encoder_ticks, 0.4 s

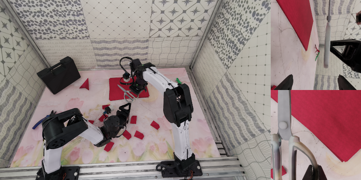R joints 25 120 107 -62 -5 -22, 419 -98 104, 18 18 -97, 73 -68 1, 9. L joints -59 117 39 68 -30 -91, 314 -49 82, 87 -47 -17, 12 -13 98, 71. Camera -106 -68 794, 62 -3 -79, -5 -100 0
2335,3417,3263,1347,1997,1792,9,1381,3382,2494,2822,1710,1017,71

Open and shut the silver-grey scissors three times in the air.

2406,3512,3315,1385,2007,1856,0,1396,3303,2397,2880,1711,1009,72
